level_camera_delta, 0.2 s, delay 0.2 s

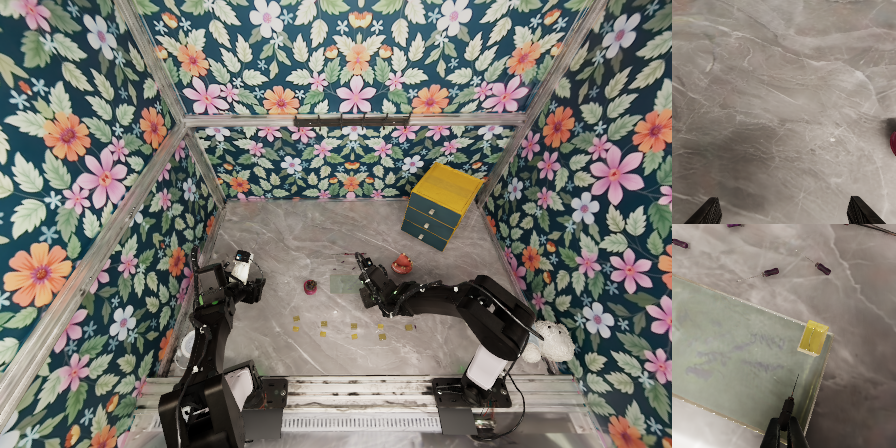R 106 881 416, -20 82 54, 93 0 36, 4. L -270 782 406, 19 66 73, 97 -1 -25, 69. Camera 906, -1 78 63, 100 1 0

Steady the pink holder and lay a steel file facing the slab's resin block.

R500500500500500500528 L500500500500500500501
